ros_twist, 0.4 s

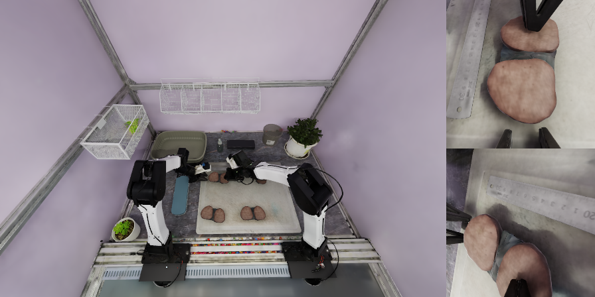R 351 39 40, 19 59 -78, 25 -80 -54, 0. L 360 161 26, 2 -70 -71, -100 -3 1, 23. Camera -52 57 795, 63 0 -77, -1 -100 -1

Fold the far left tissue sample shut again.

right_twist: {linear: {x: -0.003, y: 0.002, z: 0.000}, angular: {x: 0.00, y: 0.00, z: 0.00}}
right_gripper: {position: 0.000}
left_twist: {linear: {x: 0.000, y: 0.001, z: 0.000}, angular: {x: 0.00, y: 0.00, z: 0.00}}
left_gripper: {position: 0.022}
